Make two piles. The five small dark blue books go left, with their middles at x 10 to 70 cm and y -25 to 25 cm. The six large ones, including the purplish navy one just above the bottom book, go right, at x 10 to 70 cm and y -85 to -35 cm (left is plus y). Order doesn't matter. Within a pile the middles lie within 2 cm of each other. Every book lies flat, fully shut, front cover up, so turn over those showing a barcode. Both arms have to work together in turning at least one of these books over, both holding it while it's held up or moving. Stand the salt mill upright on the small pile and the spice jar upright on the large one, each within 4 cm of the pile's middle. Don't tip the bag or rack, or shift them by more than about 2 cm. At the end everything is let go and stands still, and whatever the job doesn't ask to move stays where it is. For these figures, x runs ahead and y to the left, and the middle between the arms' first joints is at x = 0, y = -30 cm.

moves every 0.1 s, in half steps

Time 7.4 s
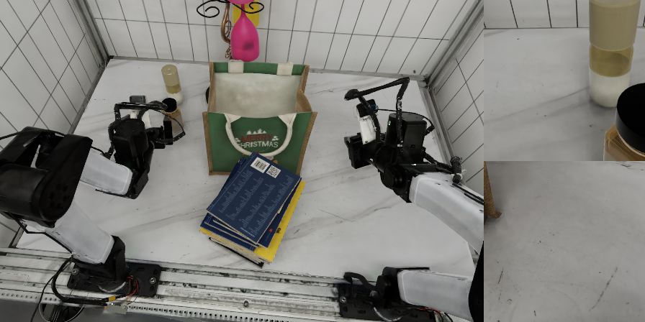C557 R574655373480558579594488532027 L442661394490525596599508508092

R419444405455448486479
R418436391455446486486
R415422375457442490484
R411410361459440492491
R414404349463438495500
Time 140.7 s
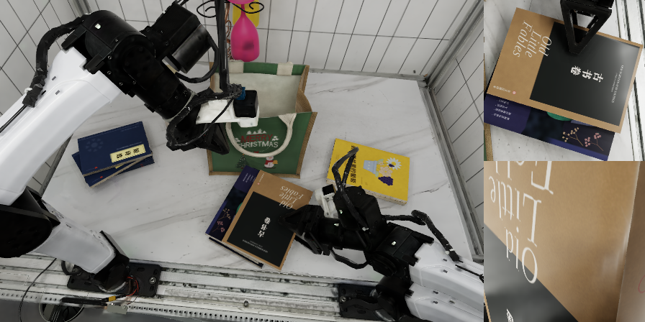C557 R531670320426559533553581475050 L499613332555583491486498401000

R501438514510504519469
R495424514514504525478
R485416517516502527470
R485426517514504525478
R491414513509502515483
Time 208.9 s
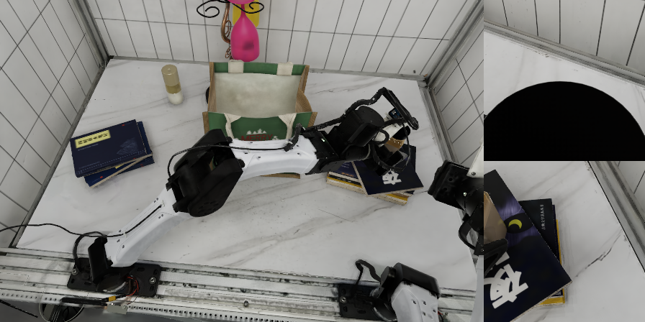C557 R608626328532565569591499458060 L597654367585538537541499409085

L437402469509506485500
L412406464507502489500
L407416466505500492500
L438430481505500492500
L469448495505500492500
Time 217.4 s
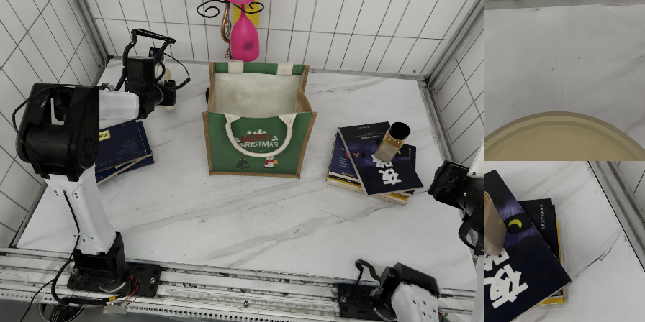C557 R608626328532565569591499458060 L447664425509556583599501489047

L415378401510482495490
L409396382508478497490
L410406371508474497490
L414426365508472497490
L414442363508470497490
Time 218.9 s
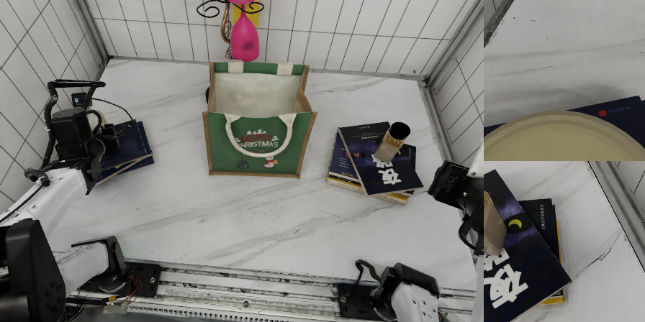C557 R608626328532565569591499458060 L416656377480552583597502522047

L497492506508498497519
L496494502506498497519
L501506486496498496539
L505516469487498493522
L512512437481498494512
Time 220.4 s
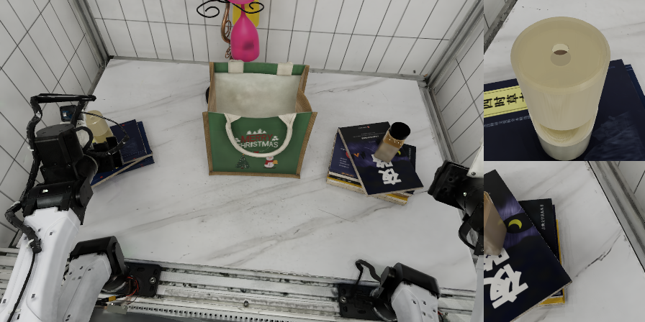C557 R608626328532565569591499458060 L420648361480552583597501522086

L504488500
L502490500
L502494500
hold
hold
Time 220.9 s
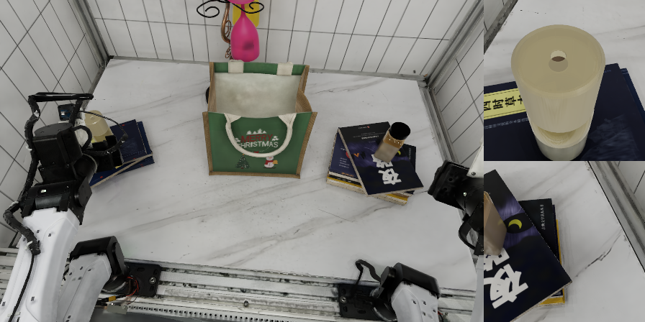C557 R608626328532565569591499458060 L420647361481551584598500522086

hold
hold
hold
hold
hold
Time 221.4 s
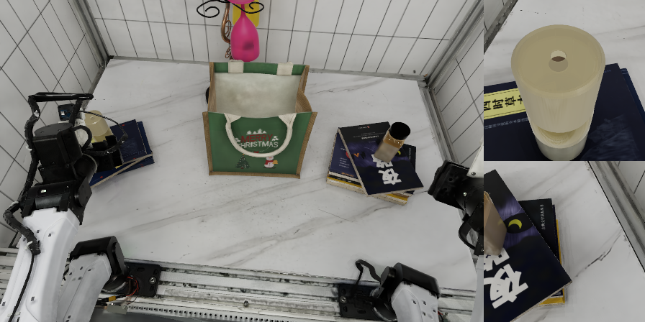C557 R608626328532565569591499458060 L420647361481551584598500522086

hold
hold
hold
hold
hold
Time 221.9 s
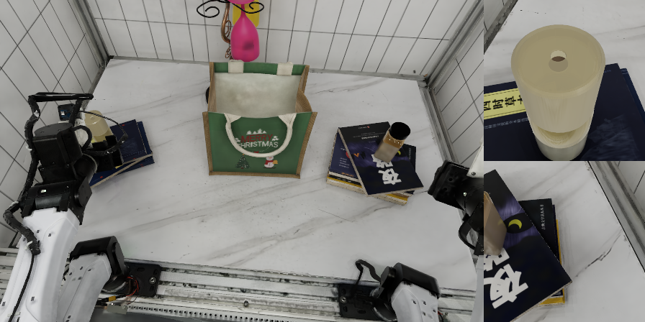C557 R608626328532565569591499458060 L420647361481551584598500522086

done
